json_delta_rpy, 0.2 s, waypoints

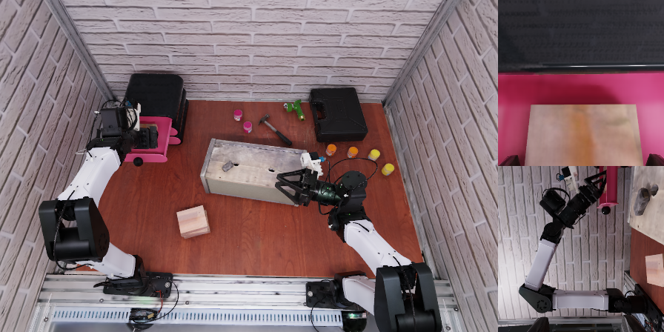R 258 -103 237, 21 98 -1, -2 0 -100, 47. L 443 350 160, 69 2 -72, 3 -100 -1, 82. Camera -94 -28 961, 48 2 -88, 6 -100 1

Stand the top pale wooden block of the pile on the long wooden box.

{"right": {"position": {"x": -0.2, "y": 0.0, "z": -1.0}, "rotation": {"roll": -3.4, "pitch": -15.7, "yaw": 0.5}, "grip": 0.54}, "left": {"position": {"x": -7.1, "y": -1.1, "z": 5.9}, "rotation": {"roll": -0.5, "pitch": 2.0, "yaw": 0.0}}}
